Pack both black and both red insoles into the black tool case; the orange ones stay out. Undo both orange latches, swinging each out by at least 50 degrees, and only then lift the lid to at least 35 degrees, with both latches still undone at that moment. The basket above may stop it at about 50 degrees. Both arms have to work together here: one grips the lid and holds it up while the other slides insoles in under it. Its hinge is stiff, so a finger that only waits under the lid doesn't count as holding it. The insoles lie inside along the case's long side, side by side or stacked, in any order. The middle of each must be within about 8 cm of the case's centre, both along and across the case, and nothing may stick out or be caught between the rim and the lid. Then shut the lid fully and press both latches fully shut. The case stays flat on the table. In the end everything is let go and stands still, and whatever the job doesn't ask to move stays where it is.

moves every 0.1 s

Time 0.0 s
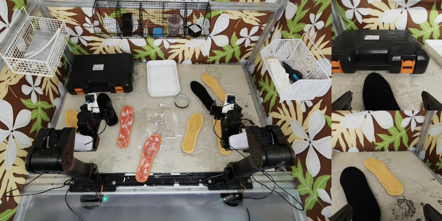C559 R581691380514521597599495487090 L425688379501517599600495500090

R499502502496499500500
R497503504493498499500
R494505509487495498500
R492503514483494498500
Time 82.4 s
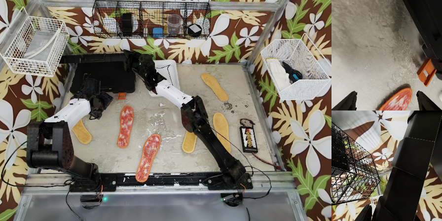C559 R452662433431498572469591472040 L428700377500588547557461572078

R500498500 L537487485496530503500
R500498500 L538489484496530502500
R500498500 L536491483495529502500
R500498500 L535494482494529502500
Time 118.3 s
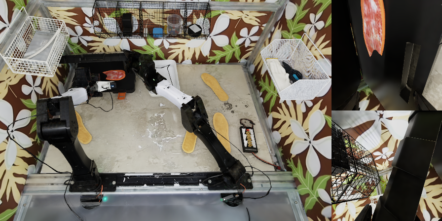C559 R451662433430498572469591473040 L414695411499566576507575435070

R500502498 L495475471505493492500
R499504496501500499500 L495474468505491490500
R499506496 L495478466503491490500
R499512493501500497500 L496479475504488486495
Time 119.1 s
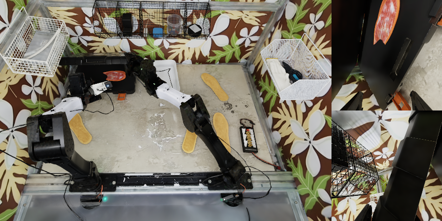C559 R453665430432493573467592478040 L414688400500562579537573443061

R490546479504498484500 L496484486502481475495
R489552480504497482500 L496484487502481475495
R488558480503497480500 L497486486502481475495
R488563482501497479500 L497488486502481474495
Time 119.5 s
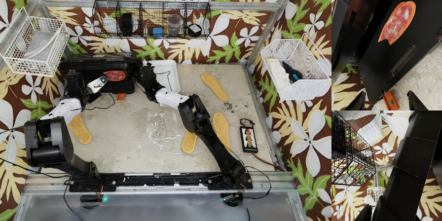C559 R452668426431487572469594486040 L414684398500560580560564452054

R488568483499497478500 L496488486501481474495
R488571485498497477500 L496487487502481475495
R487574485497497476500 L496486488502481475495
R487571487495497477500 L496489489501485481495
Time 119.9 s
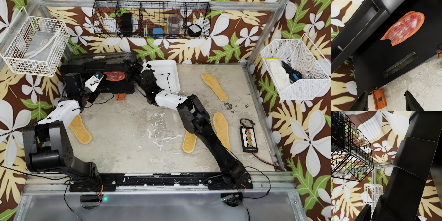C559 R452670424431485571471595492041 L414682396501559581580549464047

R487572488494497477507 L496490490501485481495
R487571488494497477500 L496492491501489486495
R487570489493497478500 L496492491501492491495
R487572488493497478500 L496491491501490488495
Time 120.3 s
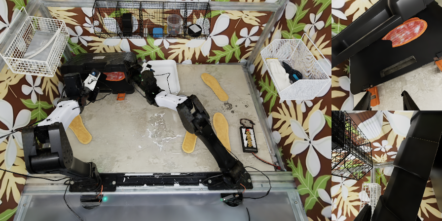C559 R452671424431485571474596494041 L415681396501558581588539471039

R487571488492497479520 L495492491501491490495
R487571489492497479520 L495492491501493492495
R488570490488496483512 L495491491501491489495
R490577493482496485500 L495492491501492491495
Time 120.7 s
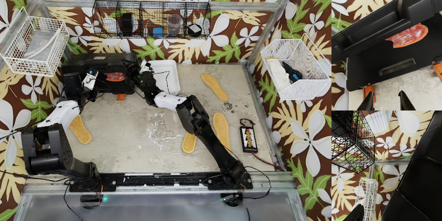C559 R450669422430483570481598505060 L415680395501558581592531476032

R491577495480496487500 L495492491501493493495
R492577495479497487500 L495493492501495496495
R492577496479497487500 L495494492501496497495
R493574497479498488500 L495494493501496498495
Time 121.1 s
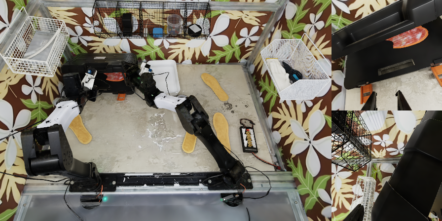C559 R449672420429485569482598503060 L415680395501558582594528479025

R495566500481498488500 L495492491501492492495
R497559502483500489500 L496489491502488486495
R499553504486500489500 L497490493502485482495
R503547501488501490500 L498492494501484479495
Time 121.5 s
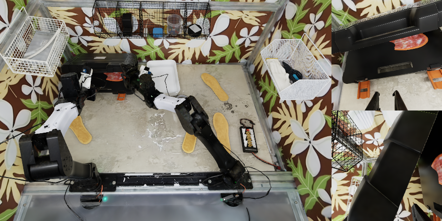C559 R448676419427489568483598497060 L414676393500556583598516489018

R507546497489501490500 L497494494501483478495
R515545490489501490500 L497496505500487484495
R523537487490502490500 L497497516500491491495
R529522482492503491500 L496498532500495496495
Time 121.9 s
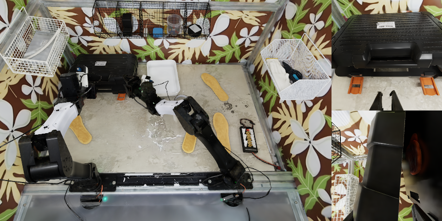C559 R451691412425501566491599488060 L414676394500556583600501500009

R532495480497504496500 L496497544500497499495
R526479485501504499500 L496497538501497500495
R514476488503504496495 L498496539
R505475491504505491495 L500495542
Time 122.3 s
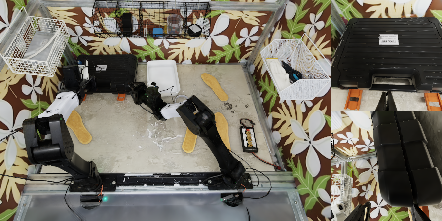C559 R458695406426509566496598483057 L412677405499557582600499502000

R500476490504505488494 L499494547502499502500
R494480481504504482494 L499499547
R491488475503504477494 L499505544
R492497473502505472494 L500518531
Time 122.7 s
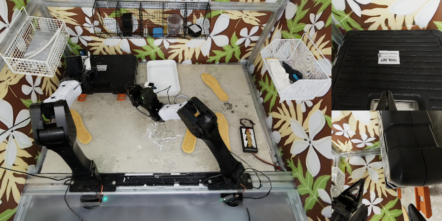C559 R454693399428517567510598485049 L412677419499556583600499501000

R494501473501506470494 L501530518
R497504478501507469494 L501536507
R499502483502507469494 L501538503
R494502490503507469494 L501541502
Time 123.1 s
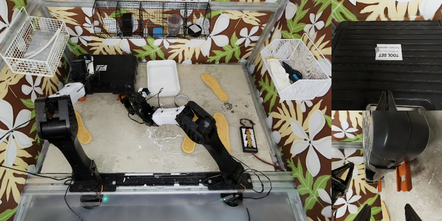C559 R448698389436536567535592484041 L412687420499558581600499502000

R489505492503507469494 L501540503503499501500
R489510498503506471494 L498523499504499502500
R494528500500506471494 L496507494504499502500
R507538501498506474494 L491493483503499502500
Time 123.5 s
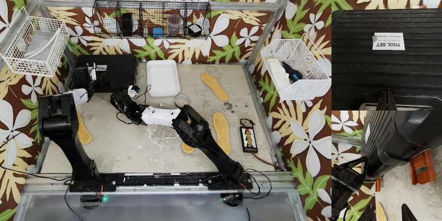C559 R440696387443543570549586487033 L412695418499556583600499502000

R515534503498505479494 L487487471
R517519503499504485494 L485482469
R512505504501503490494 L481483469
R510501504501503492494 L481492467502501502500
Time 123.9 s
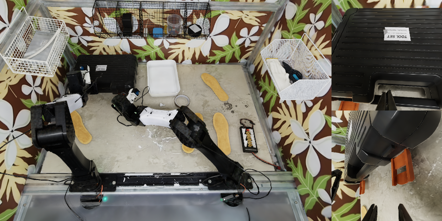C559 R442702387449550570557580484025 L407691408498556583600498504000

R509500504501503492494 L481504461
R507499504501502494494 L486504472500502502500
R505499503501502496494 L484501478503503503500
R504501502500501498494 L481499480504504503500
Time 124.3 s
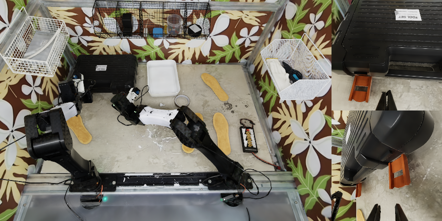C559 R443702387454552572562577484017 L401695397498558581600497505000

R502501501500500499494 L477504475504503503500
R500499501500500500494 L483500483504503504500
R500498501500500501495 L487500490504504504500
R499498501500500501495 L488499495505505504500
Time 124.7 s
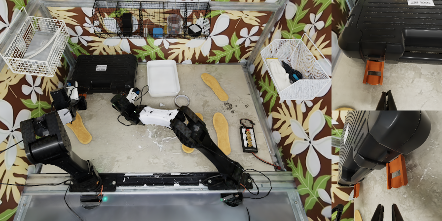C559 R444703387454553572563576484008 L395698390498559581600497505000

R499498501500500501495 L485501495505504504500
R499498501500500501495 L485504494504503504500
L491504497503504503500
L494506499502504503500
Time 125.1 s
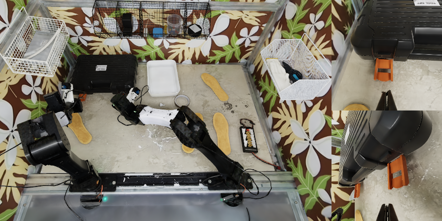C559 R444702387454553572562577484000 L390698387497556583600498505000

L494507499501503502500
L494509498500503502500
L494510497
L494510497
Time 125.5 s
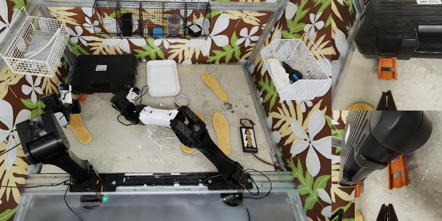C559 R444702387454552572562577484000 L388699387498556583600498504000

L494510497
L496508498
L498507500
L500505501
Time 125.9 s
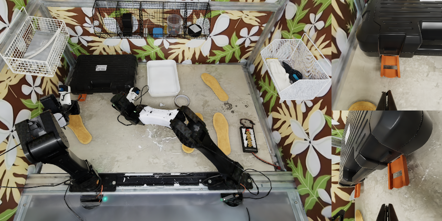C559 R444702387454552572562577484000 L387700386498556583600498504000

L500506501
L500506501
L500506501
L500505500
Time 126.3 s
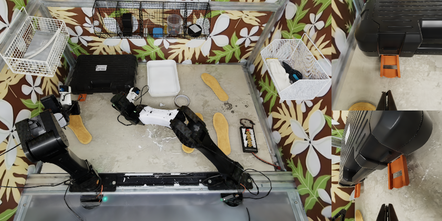C559 R444702387454552572562577484000 L387701386499556583600499502000

L500502500
hold
hold
hold
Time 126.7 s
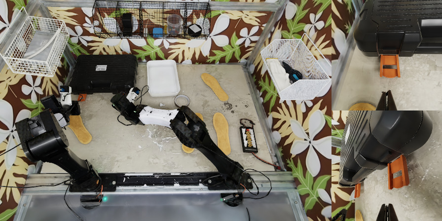C559 R444702387454552572562577484000 L387702386499556583600500502000

hold
R501508500 L500509501
R501516501500501500500 L502517503
R502527501 L503527504
R504538501500502499500 L504530506501501500500
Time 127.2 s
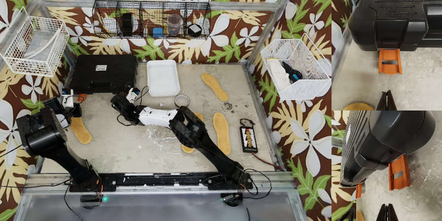C559 R443704388453551572561578484000 L387709386500557582600498502000

R506541500 L503524508
R507537501499502498500 L502517509503501502500
R507524508 L502504516504501502500
R506512516 L502497522504501502500
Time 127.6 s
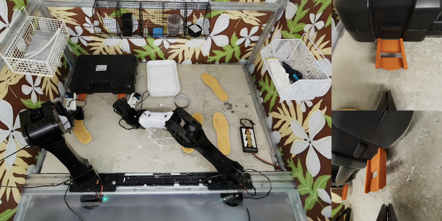C559 R443714388455553572562577483000 L388716388500556583600499501000

R506506522 L502496526
R503502524 L501497528
R502496519 L500493524
R502493514 L499490520
